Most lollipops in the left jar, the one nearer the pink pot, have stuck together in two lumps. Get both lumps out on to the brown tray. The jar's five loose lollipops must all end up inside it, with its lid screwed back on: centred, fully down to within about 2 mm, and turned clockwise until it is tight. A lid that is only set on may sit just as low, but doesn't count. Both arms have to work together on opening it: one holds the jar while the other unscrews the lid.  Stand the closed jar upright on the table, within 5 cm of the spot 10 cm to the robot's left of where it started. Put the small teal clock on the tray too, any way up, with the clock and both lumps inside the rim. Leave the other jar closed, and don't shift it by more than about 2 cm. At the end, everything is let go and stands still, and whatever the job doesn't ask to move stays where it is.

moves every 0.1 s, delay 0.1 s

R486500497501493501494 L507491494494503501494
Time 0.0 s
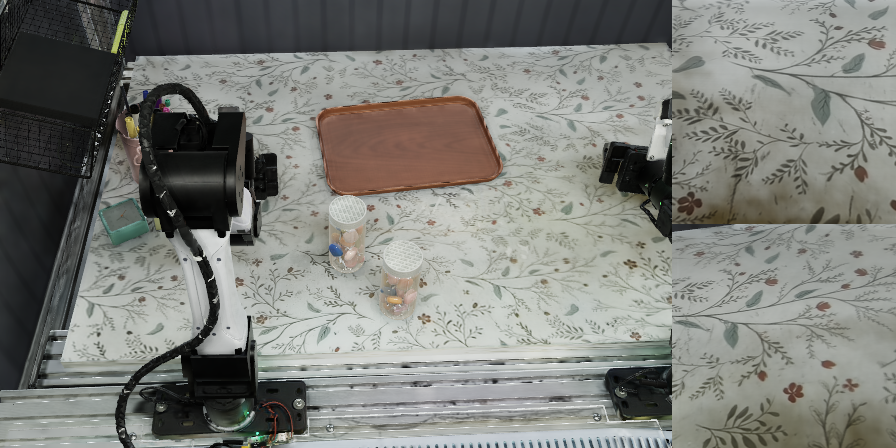C550 R624692450507536593599507489093 L458701456479540589598512517093

R472500493503486501494 L515482488488506502494
R453499488505476502500 L525467480480511503500
R437496486507469502500 L532458476474514504500
R428492486509464503500 L536464467466516504500
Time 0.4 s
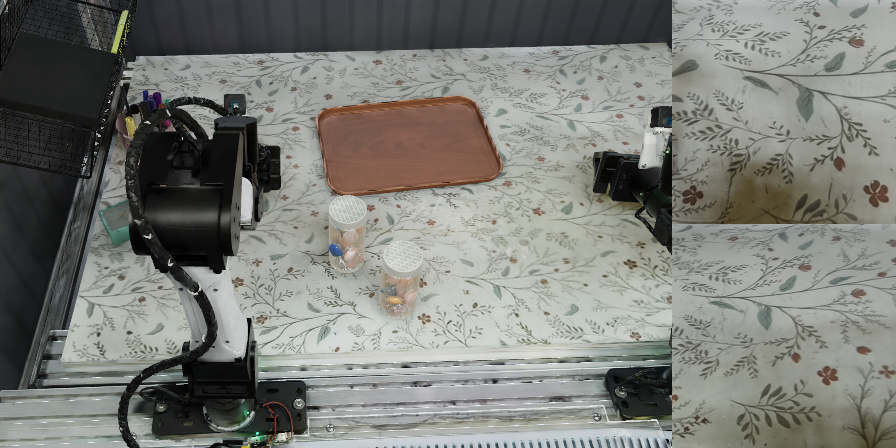C550 R616694447495537593600508502087 L462691453483546587598515512088

R425490485511462503500 L537478456458517505500
R425492483511461503500 L537490447453518506500
R425492481511461504500 L536492441452518506500
R425489480511461504500 L539496436453518506500
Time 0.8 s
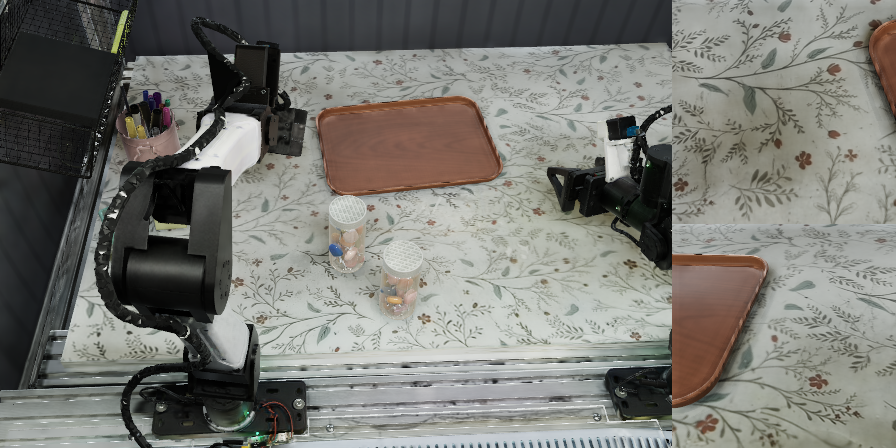C550 R593695443457530585590511542087 L476673447495570571597519487088

R425488479512461504500 L541502433454517507500
R425485481513461505500 L544510428454517507500
R426485482513461505500 L544510427455516507500
R427486480513461506500 L541506430458514507500
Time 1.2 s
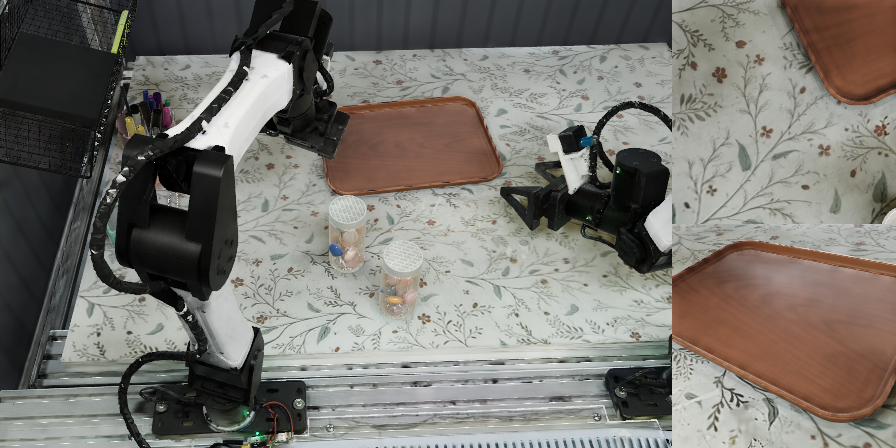C550 R574695439430524567571511570087 L491672434501589545592517464088

R428487478512461505500 L538502433461513506500
R432490476511462505500 L526501444468509505500
R435492476510464504500 L516499454474505505500
R450496479508471503500 L505498467482502504500
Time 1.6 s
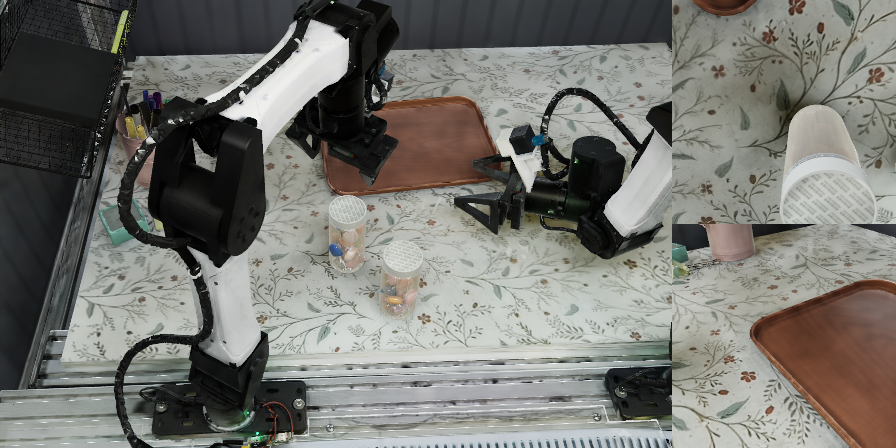C550 R551692435409514538539506592087 L505673419501599515584507446088

R463500481505477502500 L500498477488500503500
R481503486502486501500 L497498484492499502500
R491504490500491500500 L498498488494499501500
R496505493499495499500 L499498490495499501500
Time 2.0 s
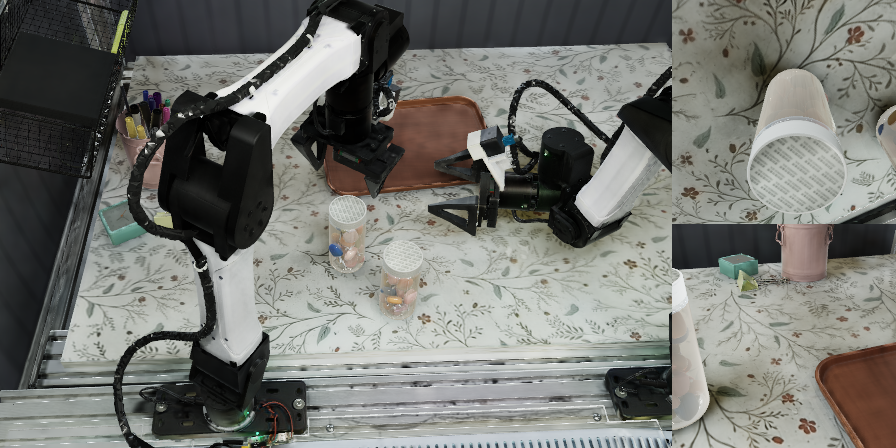C550 R540691432402509520520501598087 L506673415499600507583504444088

R496504495500496499500 L499498491495499501500
R497504497 L499498492496500501500
R497504497 L499499495
R497503498 L499500497
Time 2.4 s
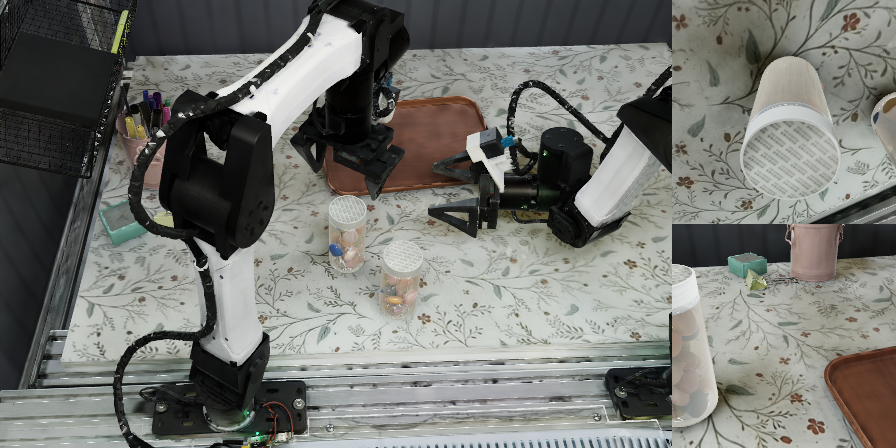C550 R540691431402509517517500599087 L506672413498600503583503445088

R498504498
R498503499
R499501499
hold
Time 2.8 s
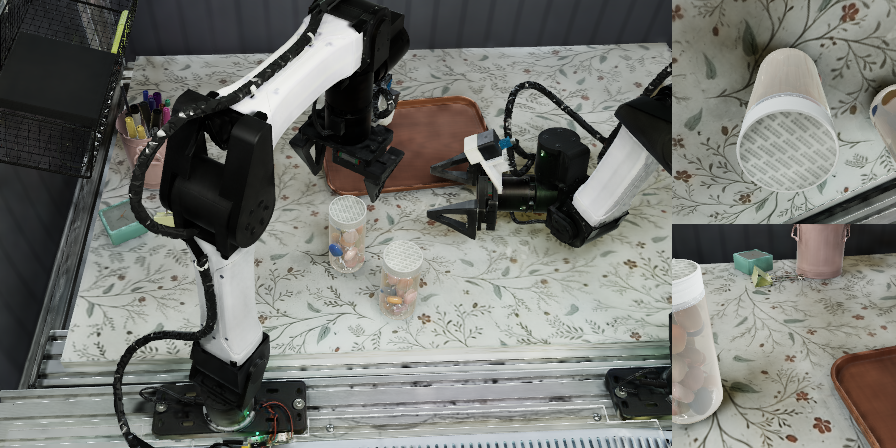C550 R539692431402510515516501599087 L505672412498600502583503445088

hold
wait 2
L502513506
L503527511
L502533509
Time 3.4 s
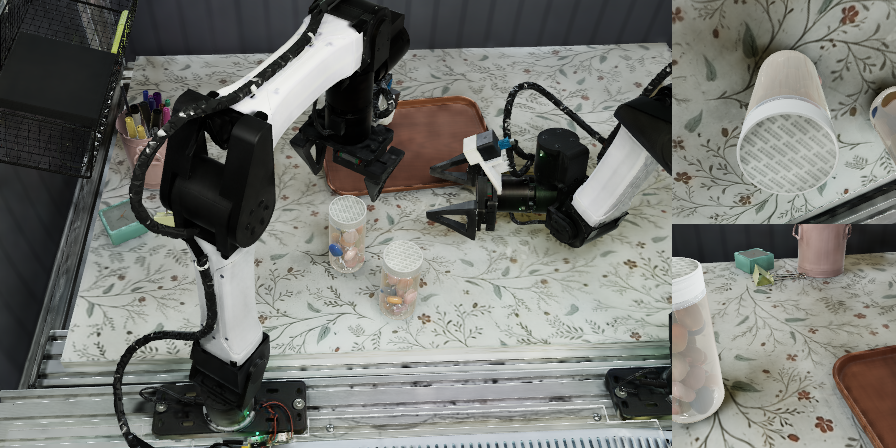C550 R539692431402510515515501599087 L506673413498600502583503445088

L500534506
L500526503
L500520502
L499517501
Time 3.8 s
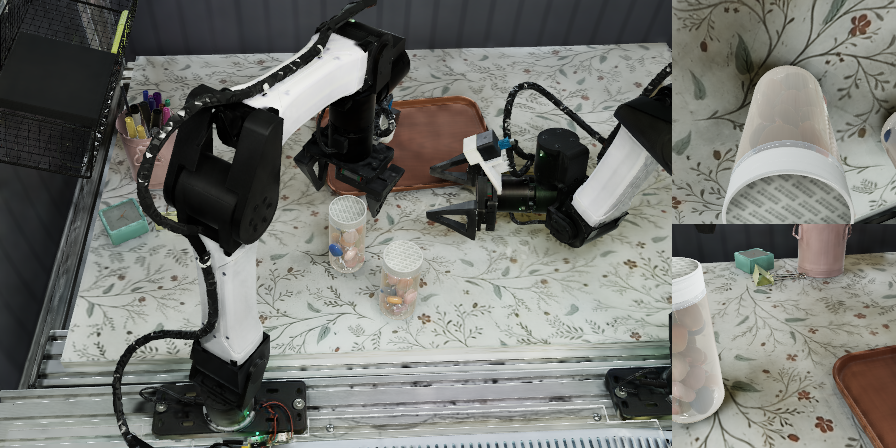C550 R539692431402510515515501599087 L506682413497600501583503445088

L498514500
L498510500
L498507500
L498503501
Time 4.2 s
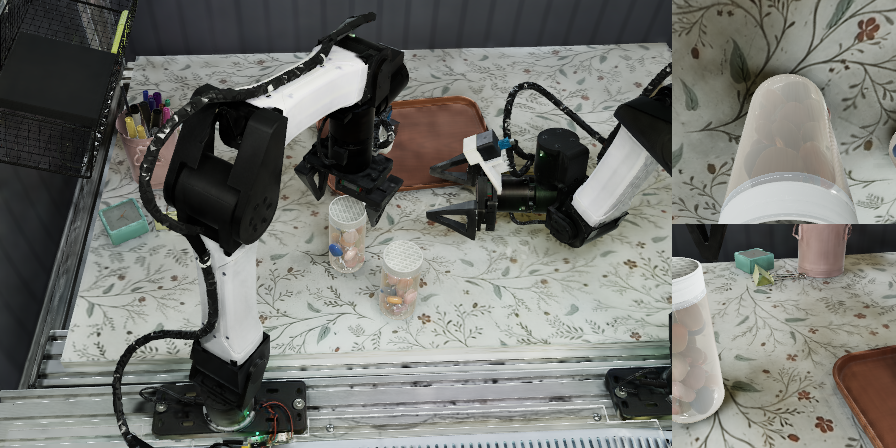C550 R539692431402510515515501599087 L506687413497600500583502445088

L498502500
L497501499
L497501498
L497501498
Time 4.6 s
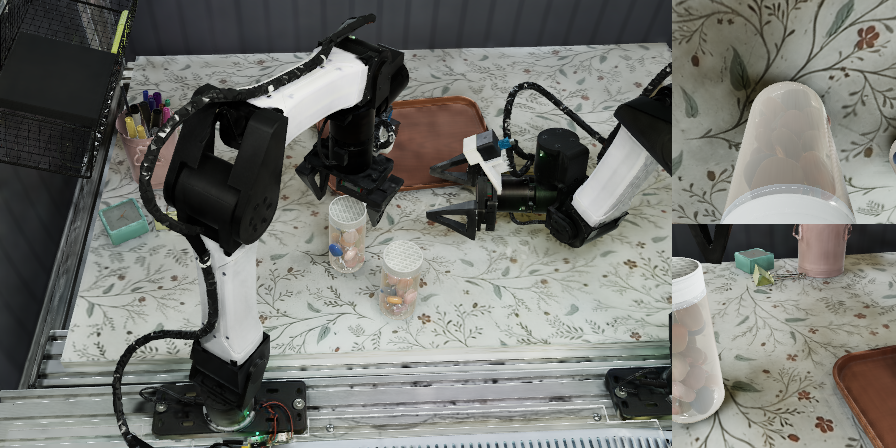C550 R539692431402510515515501599087 L507687414498600501583503445088

L497501497
L497499498
L498498499
L499497501
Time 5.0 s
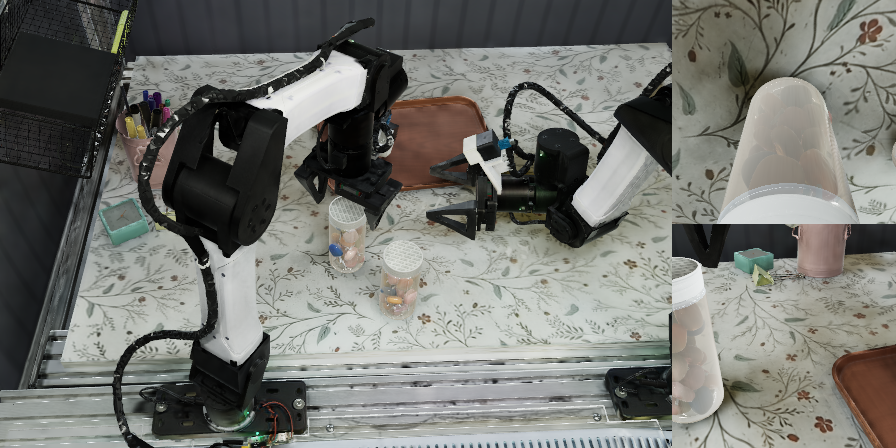C550 R539692431402510515516501599087 L506688413498600501583502444088

hold
hold
hold
R500500500 L499501500500499500460
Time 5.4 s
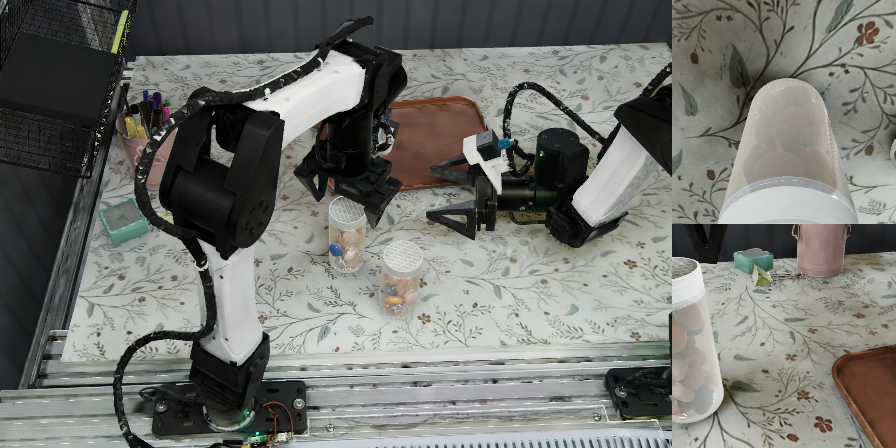C550 R539692431402510515516501599087 L506687413498600502583503444088

L499501500500499500460
L499501500500499500460
L499500500500499500460
L499500501500499500460
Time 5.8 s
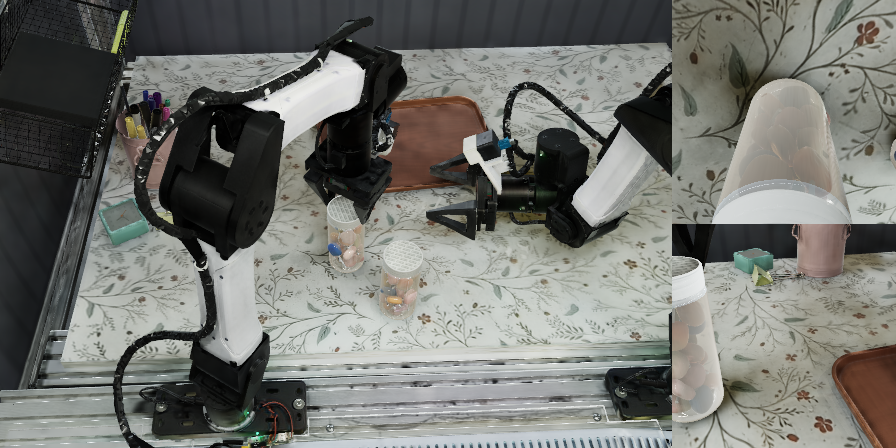C550 R539692431402510515516501599087 L506687413499600502583502444055

L499500500500499500460
L499490500
L500480500
L503474508
L508471516500500498490
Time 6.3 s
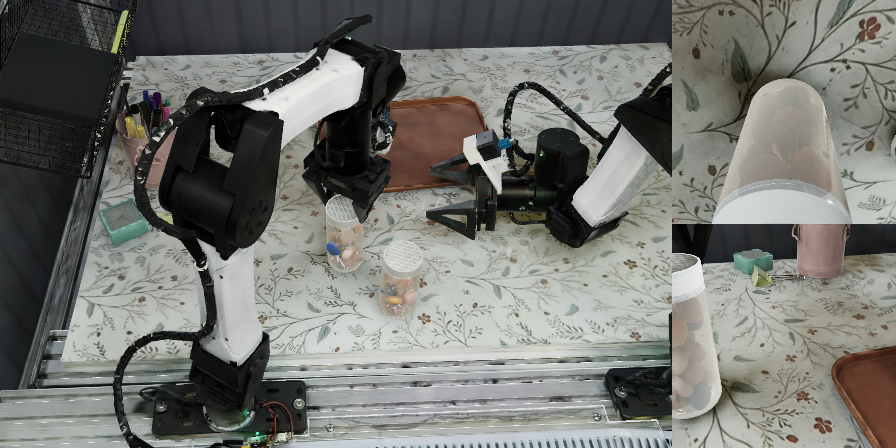C550 R539692431402510515516501599087 L506685413499600502583502444055

L513477527499499494490
L516488532495499490490
R494502501500500501500 L520497534493499485490
R487502502500500502500 L523500534493499481490
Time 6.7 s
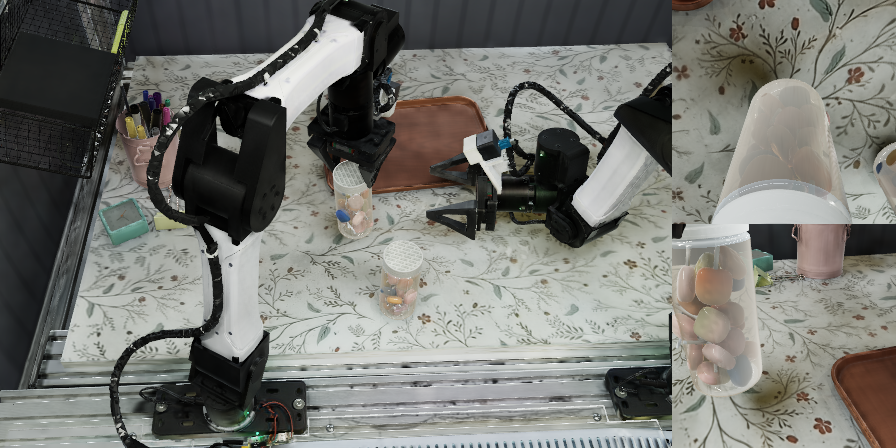C550 R539692431402510516516500599087 L509678423505600504585498448055

R477504504500500503500 L523501526495501483490
R470508507499501504500 L522500519496502485490
R467511509498502504500 L518498510498503489490
R467511510497502504500 L515498506499502492490
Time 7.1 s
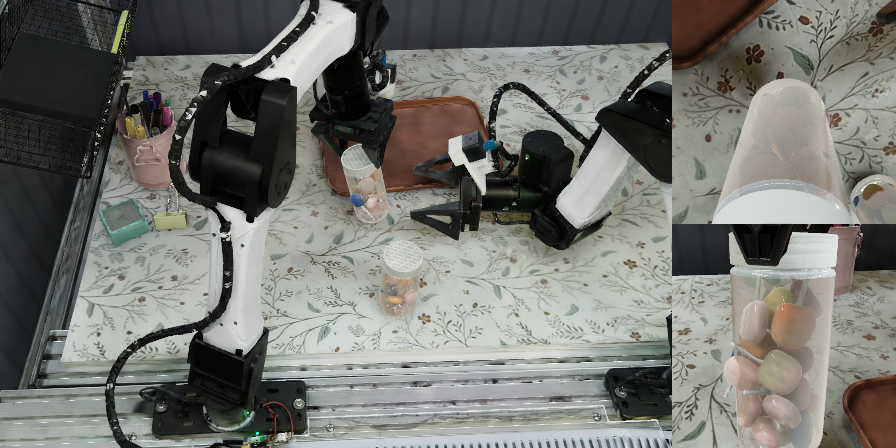C550 R531692430401506513513498599087 L512679431518598500585485450055

R469509511498503504500 L512498504499502494490
R471508511498503504500 L510498504500502495490
R479509509498503502500 L509498505500502496490
R485509508497503501500 L509499505500502496490
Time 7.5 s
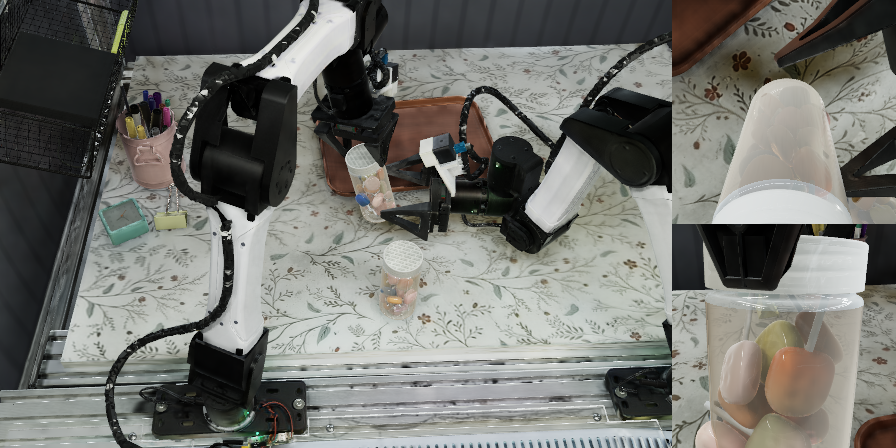C550 R521693432401502513513499599087 L513678431521598499585482450055

R493509506497502500500 L508499504500501497490
R497509506497502500500 L505501502
R499510504497502500500 L503500501
R499510504 L502499501
